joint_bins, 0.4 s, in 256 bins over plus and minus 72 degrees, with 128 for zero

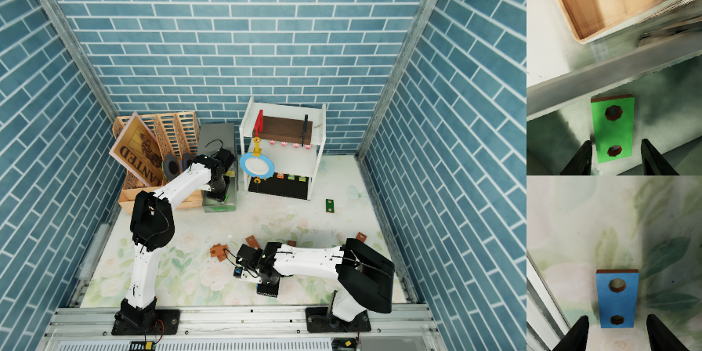R joints 65 88 48 -49 1 -15, 104 -86 28, 1 1 -100, 98 -18 1, 54. L joints -27 129 114 -65 -7 -104, 438 101 84, 22 1 -98, 95 -22 21, 45. Camera -128 -60 894, 64 -1 -77, -1 -100 1

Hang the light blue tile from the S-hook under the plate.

128 130 127 129 128 128 150 128 128 128 128 128 128 122
